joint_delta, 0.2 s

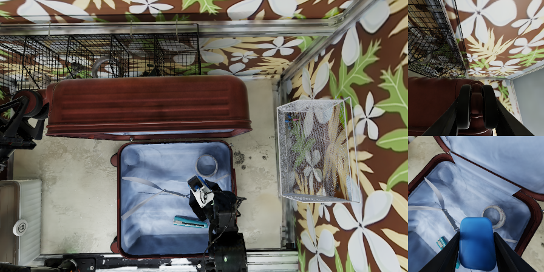R joints 2 76 69 -49 -22 -24, 333 -224 200, 47 40 -79, 57 -82 -8, 53. L joints -12 117 137 -18 29 -92, 550 109 483, 76 -65 -2, 2 0 100, 46. Camera 449 -241 933, 7 0 -100, -2 -100 0

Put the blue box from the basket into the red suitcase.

R545501475625507488495 L509496503492485500455
